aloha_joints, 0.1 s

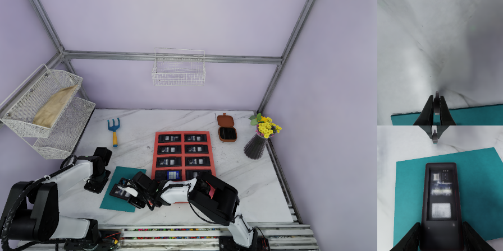R joints 67 120 70 4 -6 -7, 183 185 23, 16 67 -72, 97 -24 -1, 55. L joints 0 82 40 -47 -18 -79, 213 352 32, 2 31 -95, 98 -19 -4, 9. Camera -98 -54 862, 65 0 -76, 3 -100 3
[-0.003, 1.424, 0.706, -0.828, -0.319, -1.381, 0.09, 1.176, 2.088, 1.217, 0.073, -0.102, -0.122, 0.58]

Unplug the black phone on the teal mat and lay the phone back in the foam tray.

[0.022, 1.392, 0.731, -0.853, -0.265, -1.332, 0.00, 1.177, 2.064, 1.233, 0.029, -0.101, -0.122, 0.42]
